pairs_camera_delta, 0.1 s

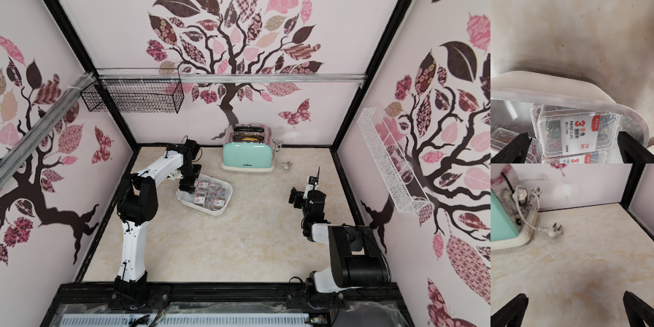R 258 119 919, 9 -44 89, 99 13 -4, 93. L -243 96 1002, 2 55 83, 13 -83 55, 84. Camera 890, 0 -64 -77

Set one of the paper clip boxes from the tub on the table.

R: position x=+0 y=-10 z=-5 rotation rx=+1.4 ry=+0.0 rz=+0.0 | L: position x=+0 y=+8 z=+9 rotation rx=-0.3 ry=+0.0 rz=+0.0 grip=-1
